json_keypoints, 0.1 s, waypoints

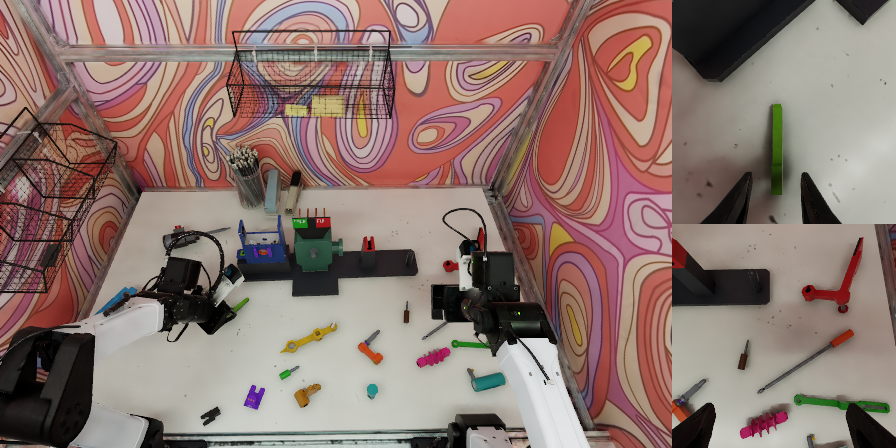R 255 -308 183, 61 -1 -79, -1 -100 1, 92. L 309 208 32, 40 -33 -86, -67 -74 -2, 35. Camera -129 -56 880, 64 0 -77, -1 -100 0
{"right": {"points": [182.5, -307.1, 278.0, 255.9, -252.0, 182.4, 255.1, -364.4, 183.1]}, "left": {"points": [261.1, 248.5, 134.8, 290.3, 187.9, 31.7, 326.9, 228.7, 32.7]}}

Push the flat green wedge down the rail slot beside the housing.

{"right": {"points": [182.3, -307.4, 278.9, 255.8, -252.3, 183.4, 254.0, -364.7, 183.3]}, "left": {"points": [265.7, 245.7, 124.3, 296.1, 189.9, 20.2, 325.0, 222.6, 20.2]}}
